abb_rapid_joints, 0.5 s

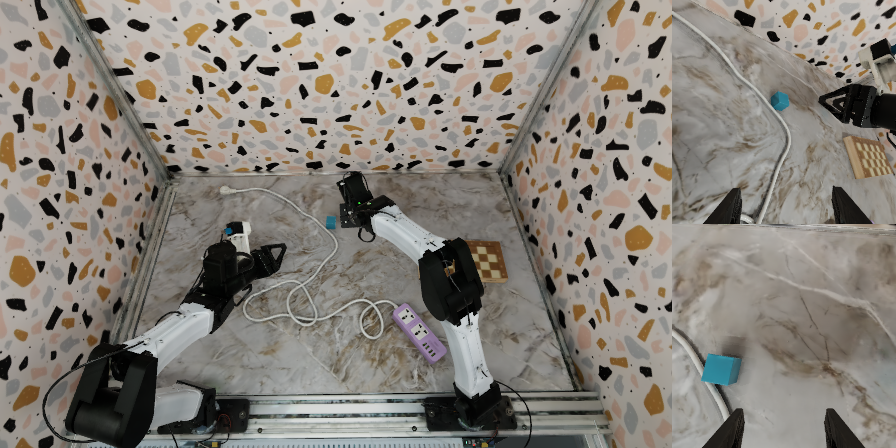R joints 29 127 104 -33 15 21, 508 -62 96, 60 5 -80, 8 -100 0, 53. L joints -16 75 31 19 17 -37, 357 154 153, 76 -51 -40, -16 -74 65, 59. Camera -122 -4 964, 57 0 -82, -1 -100 -1
T_ROB_R: MoveAbsJ [29.3,127.1,104.1,-33.0,14.5,20.8], vmax, fine, tool0;
T_ROB_R: g_MoveTo 53.2;
T_ROB_L: MoveAbsJ [-16.0,74.9,31.1,19.4,16.9,-37.3], vmax, fine, tool0;
T_ROB_L: g_MoveTo 58.7;

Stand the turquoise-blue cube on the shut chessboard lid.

T_ROB_R: MoveAbsJ [32.1,132.2,111.8,-34.9,21.2,27.4], vmax, fine, tool0;
T_ROB_R: g_MoveTo 53.7;
T_ROB_L: MoveAbsJ [-16.1,73.7,30.9,17.6,17.6,-36.3], vmax, fine, tool0;
T_ROB_L: g_MoveTo 57.7;
